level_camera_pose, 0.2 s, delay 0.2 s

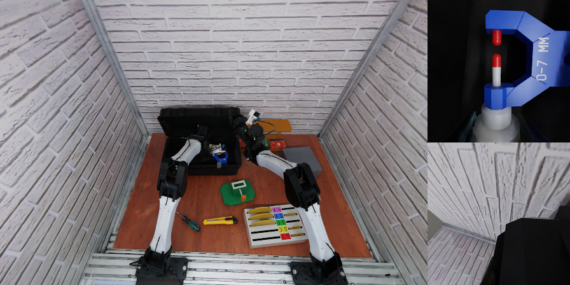R 75 584 699, -47 -30 83, -2 94 33, 7. L -36 852 640, 26 90 34, 15 31 -94, 46. Camera 894, -1 76 65, 100 2 0
R519646425453470583498594533007 L491713410526590534515531406046

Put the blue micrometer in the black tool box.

R519646425452471583498595532006 L491713410526590535515531406041
